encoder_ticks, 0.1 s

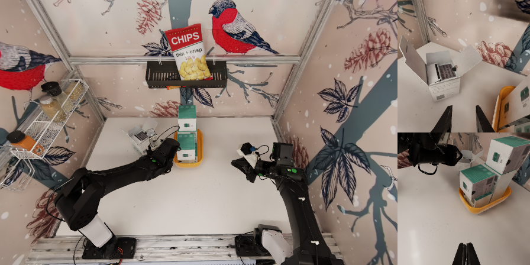R joints -8 57 50 -45 -57 -48, 250 -198 245, 45 78 -43, 87 -50 0, 0. L joints -40 96 60 -2 -58 -41, 405 146 185, 86 38 -33, 43 -90 9, 24. Camera -117 -47 874, 64 -1 -76, -2 -100 0
1962,2695,2618,1535,1402,1506,0,1594,3144,2728,2022,1392,1583,24

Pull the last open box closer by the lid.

1962,2695,2618,1535,1402,1506,0,1651,3128,2759,1904,1422,1464,24
